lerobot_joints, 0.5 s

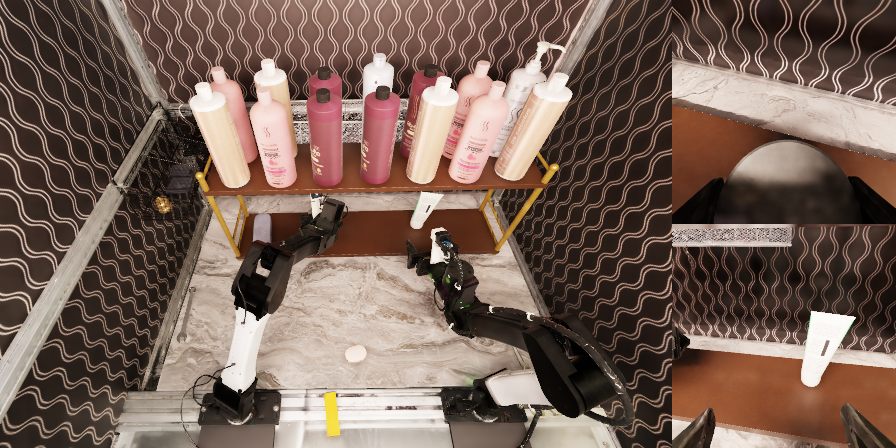R joints 21 80 23 52 10 0, 383 -195 189, 98 18 -9, 18 -98 0, 92. L joints -27 129 92 -1 -34 -28, 565 118 99, 83 20 -51, 26 -96 6, 86. Camera -122 51 907, 63 1 -78, -1 -100 -2
{"right_j1.pos": 21.1, "right_j2.pos": 79.8, "right_j3.pos": 23.0, "right_j4.pos": 52.2, "right_j5.pos": 9.5, "right_j6.pos": 0.5, "right_grip.pos": 100, "left_j1.pos": -27.5, "left_j2.pos": 129.1, "left_j3.pos": 91.8, "left_j4.pos": -0.7, "left_j5.pos": -33.6, "left_j6.pos": -28.1, "left_grip.pos": 94}

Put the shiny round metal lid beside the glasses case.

{"right_j1.pos": 21.1, "right_j2.pos": 79.8, "right_j3.pos": 23.0, "right_j4.pos": 52.2, "right_j5.pos": 9.5, "right_j6.pos": 0.5, "right_grip.pos": 100, "left_j1.pos": -22.9, "left_j2.pos": 142.0, "left_j3.pos": 113.5, "left_j4.pos": -30.4, "left_j5.pos": -49.1, "left_j6.pos": -51.7, "left_grip.pos": 88}
